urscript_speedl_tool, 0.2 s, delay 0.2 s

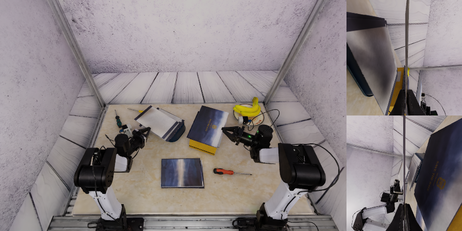R 249 717 531, -85 6 52, 16 98 15, 2. L -147 740 555, 55 10 83, 17 -99 0, 1. Camera 880, -1 75 66, 100 2 0

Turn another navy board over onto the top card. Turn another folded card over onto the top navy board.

speedl(in_tool([-0.094, -0.098, -0.026, -0.55, -0.01, -0.74]), a=5) # right
rq_move(255) # right
speedl(in_tool([0.004, 0.081, -0.114, 0.34, -0.01, 0.76]), a=5) # left
rq_move(255) # left
